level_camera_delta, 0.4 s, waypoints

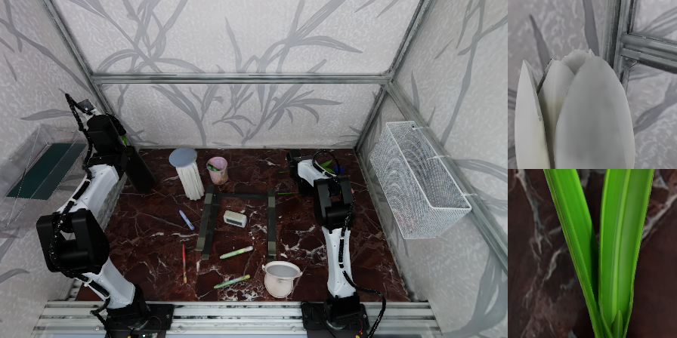R 250 866 595, 47 86 18, 7 17 -98, 49. L -520 512 640, -60 3 80, 80 -10 60, 0. Camera 885, 0 77 64, 100 0 0

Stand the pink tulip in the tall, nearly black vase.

R506516492496501497465 L498586502501495492500
